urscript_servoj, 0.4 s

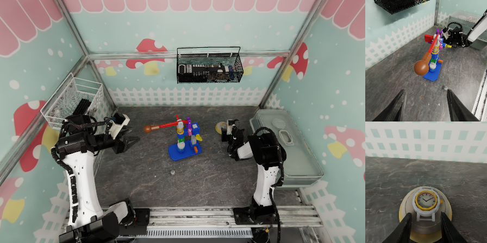R joints 7 121 45 57 2 2, 497 -245 41, 94 9 -33, 10 -100 1, 40. L joints 20 66 83 -77 58 56, 252 251 343, 56 -69 -45, -78 -63 0, 58. Camera -115 47 883, 63 -1 -78, -1 -100 0
servoj([0.1308, 2.1160, 0.7783, 0.9906, 0.0378, 0.0315]) # right
rq_move(146) # right
servoj([0.3538, 1.1555, 1.4405, -1.3381, 1.0139, 0.9795]) # left
rq_move(97) # left

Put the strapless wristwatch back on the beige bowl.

servoj([0.1349, 1.9452, 0.6134, 0.9630, 0.0419, 0.0321]) # right
rq_move(143) # right
